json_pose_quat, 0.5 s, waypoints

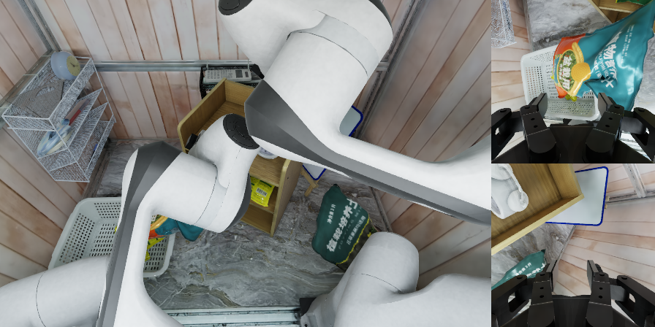R 308 -216 543, 37 -50 -78, 42 -66 62, 36. L 231 111 335, 19 49 -85, -13 -85 -52, 62. Camera -120 -48 890, 63 -2 -78, -2 -100 0
{"right": {"position": [0.308, -0.216, 0.543], "rotation": [0.311, 0.904, 0.273, 0.110], "gripper": 0.036}, "left": {"position": [0.231, 0.111, 0.335], "rotation": [0.265, -0.958, 0.086, -0.075], "gripper": 0.062}}

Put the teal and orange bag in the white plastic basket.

{"right": {"position": [0.309, -0.216, 0.543]}, "left": {"position": [0.213, 0.041, 0.220], "rotation": [0.501, -0.842, 0.157, -0.124], "gripper": 0.085}}
